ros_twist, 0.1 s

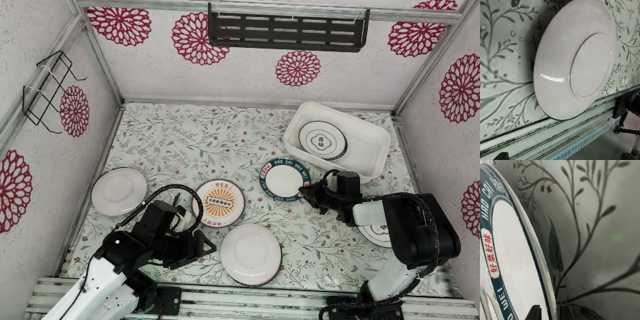R 358 -160 17, 54 60 -59, -37 -46 -81, 10. L 105 146 119, 13 -68 -72, 15 -71 69, 70. Camera -117 49 900, 56 1 -83, 5 -100 2

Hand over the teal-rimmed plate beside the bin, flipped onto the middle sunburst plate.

right_twist: {linear: {x: -0.005, y: -0.003, z: 0.030}, angular: {x: -0.03, y: 0.02, z: 0.00}}
right_gripper: {position: 0.000}
left_twist: {linear: {x: 0.000, y: 0.000, z: 0.000}, angular: {x: 0.00, y: 0.00, z: 0.00}}
left_gripper: {position: 0.070}
